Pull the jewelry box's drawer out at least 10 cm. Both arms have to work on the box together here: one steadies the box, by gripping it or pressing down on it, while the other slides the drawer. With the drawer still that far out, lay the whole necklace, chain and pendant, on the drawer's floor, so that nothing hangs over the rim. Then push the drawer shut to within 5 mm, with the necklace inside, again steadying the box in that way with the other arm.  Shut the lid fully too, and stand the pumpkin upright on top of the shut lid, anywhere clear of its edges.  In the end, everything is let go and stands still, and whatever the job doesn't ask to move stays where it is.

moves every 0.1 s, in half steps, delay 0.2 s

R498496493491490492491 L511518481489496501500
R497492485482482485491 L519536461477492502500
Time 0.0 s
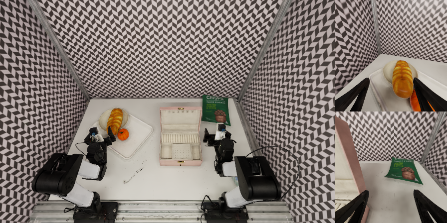C551 R564692371500519598600501500089 L404686369473505596596499527090

R494486482478476479485 L541532445477496502491
R490484484477472478489 L550518443482498500491
R486502483472470477494 L554514441484498500495
R484514479468470479489 L553518440482496500494
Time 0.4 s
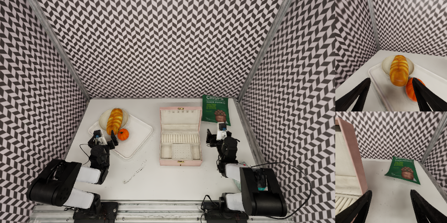C551 R565689369496524597600495505074 L410689363475512596597502525084

R485512477468470479490 L547528435477494502494
R485504477471470478495 L540534434475492505500
R485500477473470480490 L537538431474490507494
R485500474473470480490 L537540431475490508494
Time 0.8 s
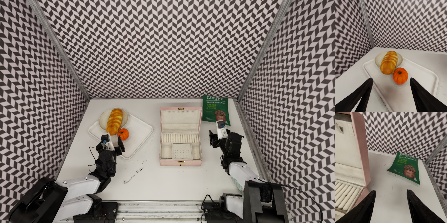C551 R564689367488537592597487518061 L423688355481517597598502519076

R485498474474472481494 L538530436478490508500
R486496473474472481489 L537518440479490506494
R486494473475472479489 L537512440482490506495
R486492473475470479495 L536510439483490504500
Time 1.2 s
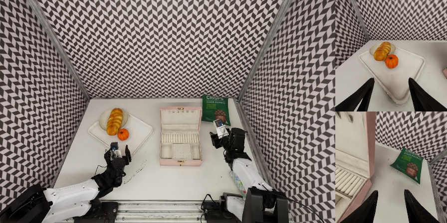C551 R564688365482550585593480531049 L434694344485528595599506514069

R486494473477470481490 L534514437485490506494
R486496473476470482490 L531512438486488504494
R486500473474472481494 L530508439489488501500
R483502473473472483489 L529504441490488502494
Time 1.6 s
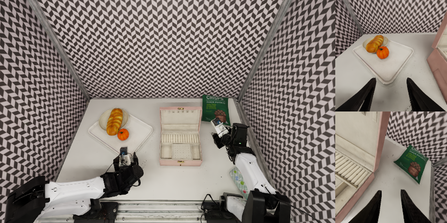C551 R563686362478560577586475545034 L447696335489538592599507509061

R482504475471472481490 L527504439489490504494
R483504473471472481495 L526504441488492505500
R476504472473472480500 L529508441485492503494
R470506470474474481500 L533512439482494503494
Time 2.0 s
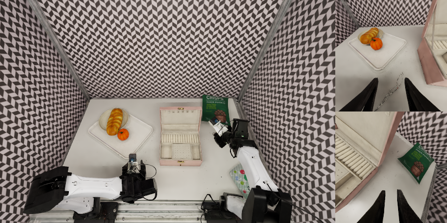C551 R562685361476570567578473557022 L457698325489546588599507509054

R468506470474476481500 L537514437479494503500
R477506475479482485500 L520508454485494506500
R475506479479482485492 L525506461487496503494
R471508481479482485492 L534508463489498504494
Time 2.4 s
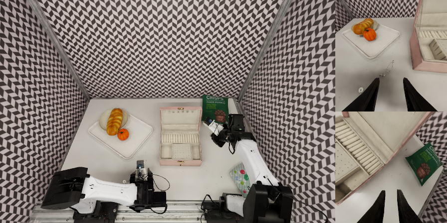C551 R558685358475579555567473569022 L467700316491554584600504508048

R462508486479480482500 L553508458487502503500
R470506486482484485500 L544506466492502504500
R472508487480484483500 L544508472488502505493
R472508487480484483500 L549514476484504507493
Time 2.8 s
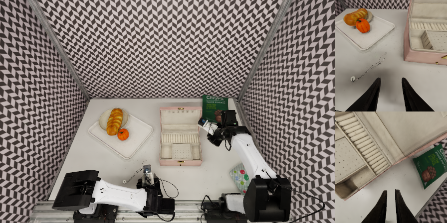C551 R553686357476586546558475577014 L476702310493560580600500508043

R462508489477480481500 L564518473481506507500
R472508487482484485500 L548516477485506508500
R473508485480484483495 L553518484485508508493
R472508484479484482495 L559520492482510509493
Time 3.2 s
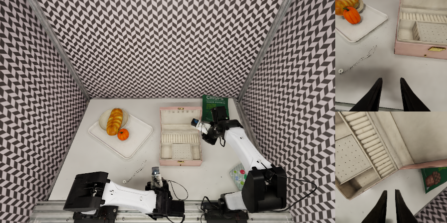C551 R547688357479591537549477584014 L486705306496567574600498508036

R462508486477480481500 L575522495481512507500
R473508485480484486500 L555516497486510507500
R478508479479486485500 L546516504489510509493
R480506480479486485500 L539514509490510512493
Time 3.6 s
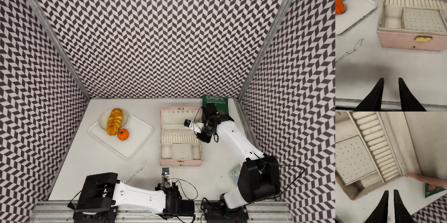C551 R541689358484595528540480590009 L498708304500573568600497504030

R473506483480484483500 L545514512491508511500
R476508482480484486500 L539512512494508510500
R485506480482488487500 L528512510494508510500
R488504480482490487500 L521510510497506510500
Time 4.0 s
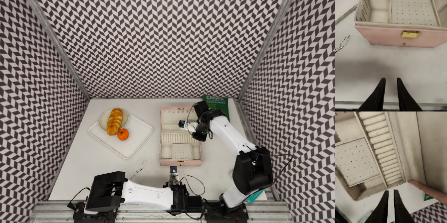C551 R536690358488597521532484593009 L506710304502577564600497501023

R487502481483490489500 L515508510497506510500
R485504480483488489500 L515506510499504510500
R487504481483488489500 L511506509499504510500
R488504480483490489500 L512504510499504510500
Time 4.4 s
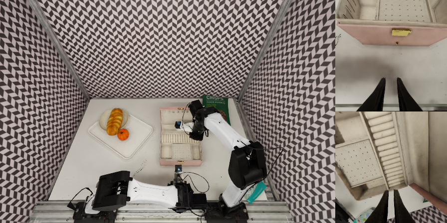C551 R533691358492598515527487595009 L510711305503579561600497499023

R489504483485490490500 L507506511499504510500
R493502481486492491500 L504504511501502511500
R498500480488494493500 L498504509501502511500
R503500481490496494500 L494504508502502510500
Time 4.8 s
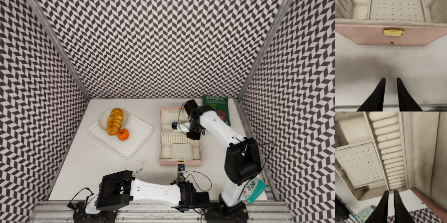C551 R531692358495599511523490597009 L514712305504580560600497498023

R503500481491496495500 L488504508501502511500
R501500483490496497500 L486504507501502511500
R500500484490496497500 L486504507501502511500
R500500487493496496500 L488502505502502510500
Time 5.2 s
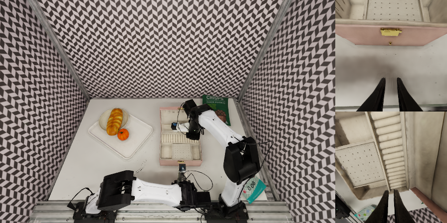C551 R531692357496599510522491597009 L515712306504580560600497498023

R501500490 L492502504502500507500
R502500491 L495500503
hold
L500496503
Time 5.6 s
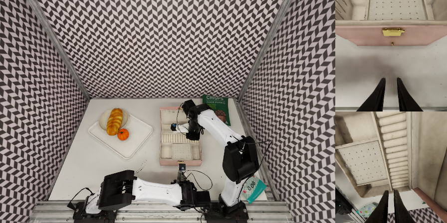C551 R531692356498600506520494598009 L513712306501580560600501497023

L500496503
L503498503
L502498501
hold
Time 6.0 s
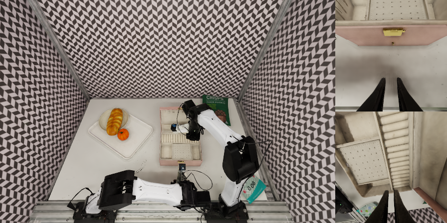C551 R531692355498600506520495598009 L513712306501580560600501497023

R495518525505500504500 L511502525503500497500
R490538546509502505500 L521508546504500493500
R489540548509502505500 L522508545502500491500
R490552544505502504491 L520510554504502493500
R495554535503502503491 L519512555502504494500
R499544526 L515512541503506497500
